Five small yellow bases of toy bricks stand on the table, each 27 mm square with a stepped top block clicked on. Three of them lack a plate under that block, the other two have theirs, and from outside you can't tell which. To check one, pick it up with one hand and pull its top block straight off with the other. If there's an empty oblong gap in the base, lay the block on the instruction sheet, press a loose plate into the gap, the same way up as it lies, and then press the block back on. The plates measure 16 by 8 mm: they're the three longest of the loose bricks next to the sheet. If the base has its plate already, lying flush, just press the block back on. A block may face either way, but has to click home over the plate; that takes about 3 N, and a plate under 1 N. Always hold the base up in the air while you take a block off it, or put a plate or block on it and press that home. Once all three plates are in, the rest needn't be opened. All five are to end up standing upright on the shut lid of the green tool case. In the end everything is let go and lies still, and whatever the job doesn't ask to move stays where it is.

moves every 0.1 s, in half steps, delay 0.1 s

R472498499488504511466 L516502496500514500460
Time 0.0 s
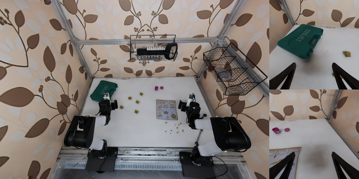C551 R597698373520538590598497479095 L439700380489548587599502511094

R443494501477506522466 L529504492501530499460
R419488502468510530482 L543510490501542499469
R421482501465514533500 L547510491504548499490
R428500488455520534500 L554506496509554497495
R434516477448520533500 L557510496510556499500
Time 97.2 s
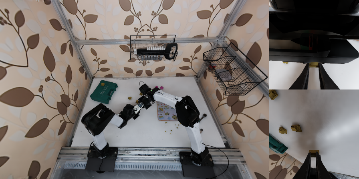C551 R502710370462592510560533427013 L501710367552551569563531429025

R534472507513506482490 L532452502515510486490
R540450501507504487490 L531452504516510488490
R534456501507502490490 L527458502514508489490
R525464504507502493490 L520466503510506493490
R515472505506500497490 L511474506509504495490
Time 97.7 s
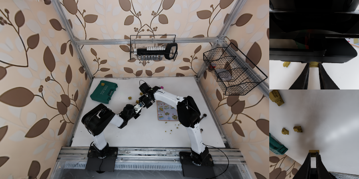C551 R506706369467593513560532427013 L504707367556546569562532428025

R511478506 L507480504504502496490
R510480505 L504482504504502496490
R507480504 L504484504
R507482504 L504486504
R504488504 L501490504
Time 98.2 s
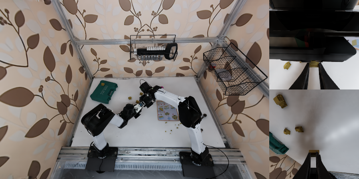C551 R507704370467593514560532427013 L505705367558544569561532428025

R501494504 L500496503
R500496503
hold
hold
hold
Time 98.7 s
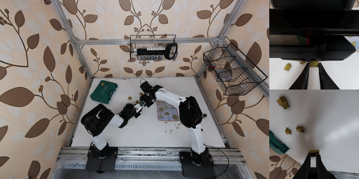C551 R507703370467593515561533428013 L505704368559543569561532428025

L496502501
L496502501
hold
L497502500
L497502500
hold
L497502500
L497504500
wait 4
R501502499500500500514
R500502500500502500506
hold
R504504496 L497504500
R503504497 L499504499
R503504497 L499504499
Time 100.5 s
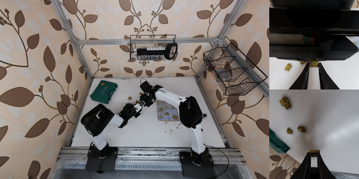C551 R507703371466593515561534428019 L505704368559542569561532428025

R503504497 L499504499
R509490495490496507500 L499504499
R514476492481490518500 L499504499
R522458488481490518500 L499504499
R527442485487490512500 L499506499
R537438487494492505500 L494512497
R541432488498492504500 L492518497494498505490
R559452478494492500540 L487526498491496508490
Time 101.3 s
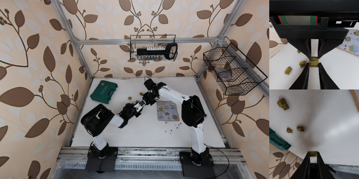C551 R512699370460591507560532426019 L508700367563536569561532427025

R575474465489494494540 L483536500488494511490
R570492458487492493524 L485538495488496511490
R566512465486492491500 L489534494490498510490
R563522479486492491500 L493528493491500508490
R560524490487492493500 L497522494494500505490
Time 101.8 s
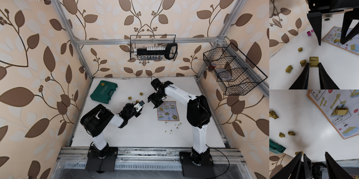C551 R527701365468595498561520423060 L506702368560540570562533428025

R562532496486492491500 L499516496496502504490
R562544499483492491500 L500510497
R558554495482490490500 L500508497
R541546491483490491500 L501506499
R533538491486490494500
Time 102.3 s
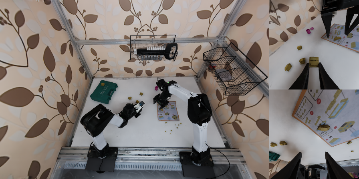C551 R539708367473596491562510422060 L505704367559542569561532428025

R529530492487492495500
R527528494487494495500
R526528495487494495500
R523524495489494497500
R517516498492494497500
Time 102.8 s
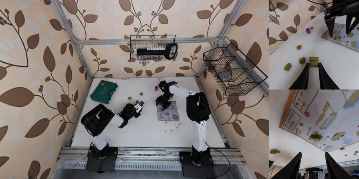C551 R545713366478596485564503423060 L505704367559543569561532428025

R513512499493494498500
R511510500493496498500
R511510500493496498500
R510510502494496500500
R506504503496496501500
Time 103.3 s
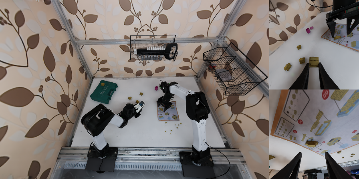C551 R548716366480596483564499423060 L505704367559543569561533428025

R501500501497496503500
R499500501497496503500
R497498500497496503500
hold
hold
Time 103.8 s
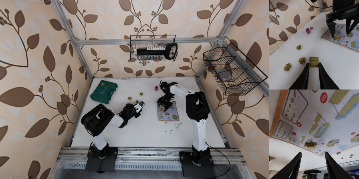C551 R548716366480596482564499423060 L505704367559543569561532428025

hold
hold
hold
hold
hold
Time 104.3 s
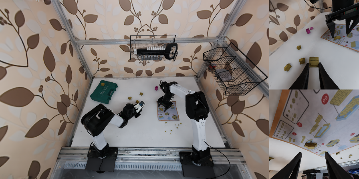C551 R548716366481596481566498425060 L506704367559543569561532428025

hold
hold
R503508509499500501489
R505514514500500500489
R508516517500498500493
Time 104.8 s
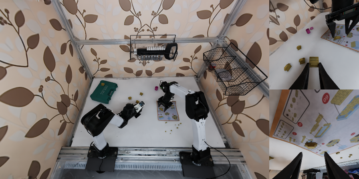C551 R548716367480596481566499424053 L506704367559543569561532428025

R507514513
R504512510
R501514504
R500516503
R500520503
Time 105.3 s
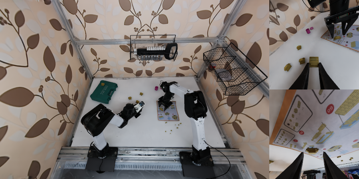C551 R549719369480596480566498425050 L506704367559543569561532428025

R500518503
R500514503
R500512500
R501510499
R501510499
R501510499
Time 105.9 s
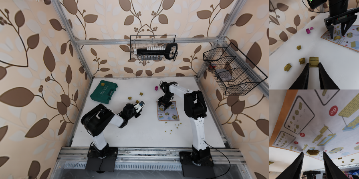C551 R549720369480596480566499425050 L506704367559543569561532428025

R501510499
R501506499
hold
hold
hold
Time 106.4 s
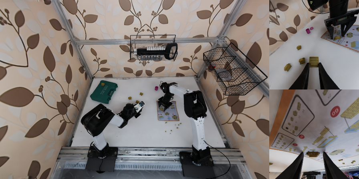C551 R549721369480596481566499425050 L506704367559543569561532428025

hold
R501502499
R500504500
R499502499
hold
R499502499500500500460
R500502500500500500460
R503502497499500499470
R503502497499500499470
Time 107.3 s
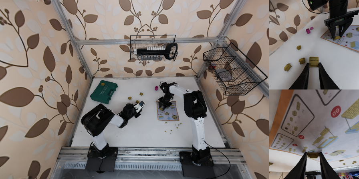C551 R549721369479596481566500425032 L506704367559543569561532428025

R502502496499500499470
R501494499
R500486503
R493458501505500506490
R486432500512502513490
R455408496519502520490
R427386492528502526490
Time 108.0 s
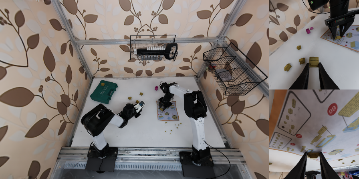C551 R549719367478596480566500425032 L506704367559543569561532428025

R391376496533502532490
R369380489534504533490
R374400492529506533490
R388414498525508529490
R405422507523510528490
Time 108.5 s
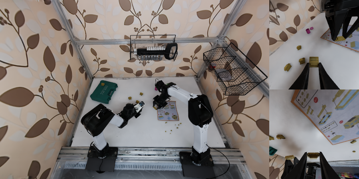C551 R529704363466594494567520428032 L506704367559543569561532428025

R413430522519510523490
R417434529515508519490
R421436536514506517490
R430450536511506514490
R446472524504504510490
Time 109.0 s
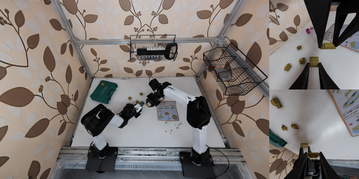C551 R516696366459591503563531429032 L506704367559543569561532428025

R460488516501504507490
R467492515501504507490
R471490513503504506490
R470488515504502507490
R471488516507502507490
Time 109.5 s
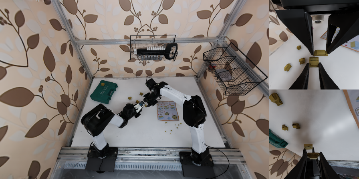C551 R513699367460591501562528427032 L506704367559543569561532428025

R474488516507502507490
R474490519508502509490
R477488519508502509490
R480486516507502507490
R480484514507502507490
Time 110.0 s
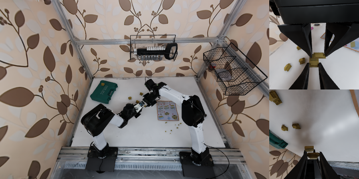C551 R511701368459591501562529427032 L506704367559543569561532428025

R481484512507502507490
R481484512507502507490
R483484511505502506490
R484484509505500506490
R488486508504500504490
R491488508
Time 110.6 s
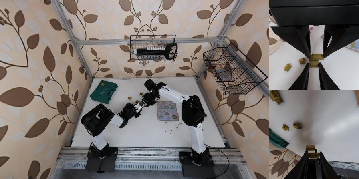C551 R510700368458591503561530427032 L506704367559543569561532428025

R494490505
R497496503
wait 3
L501500501
R501502499 L503500503
R501504499 L503500503
R500508500 L503500503
R501510501 L503500503
R500512503 L503500503
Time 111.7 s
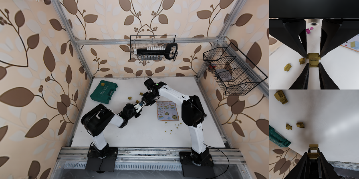C551 R509699369457590504561532427032 L506704367559543569561532428025

R499512501
R501510501
R499510501
R499510501 L500504500
R500510500
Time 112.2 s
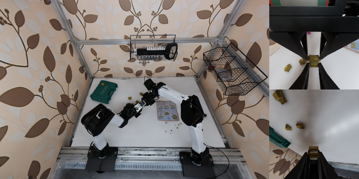C551 R509700370457590504561532427032 L506704368559542569561533428025

R501510499
R501506499
R501506499
R501506499
R501506499
R501506499
R501506499
R503506497
R503506497
R503506497
hold
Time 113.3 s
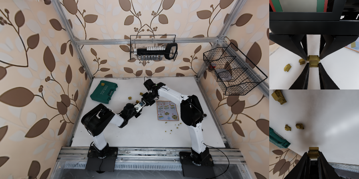C551 R509701370457590504561532427032 L506704368559543569561532428025

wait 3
R500504500
R499508501
R497512503
R496518504
R494522505
R493528507 L503494500
